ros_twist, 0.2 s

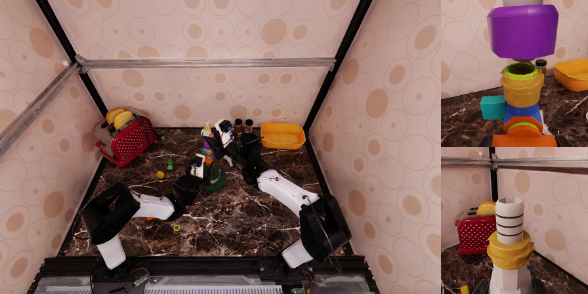R 394 -21 318, 66 75 0, 75 -66 1, 31. L 368 -2 185, 93 -36 -1, -36 -93 -1, 45. Camera -131 -52 878, 64 -1 -77, -1 -100 1

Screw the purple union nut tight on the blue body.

right_twist: {linear: {x: -0.001, y: 0.003, z: -0.014}, angular: {x: -0.02, y: 0.00, z: 0.00}}
right_gripper: {position: 0.021}
left_twist: {linear: {x: 0.000, y: 0.000, z: 0.000}, angular: {x: 0.00, y: 0.00, z: 0.00}}
left_gripper: {position: 0.034}
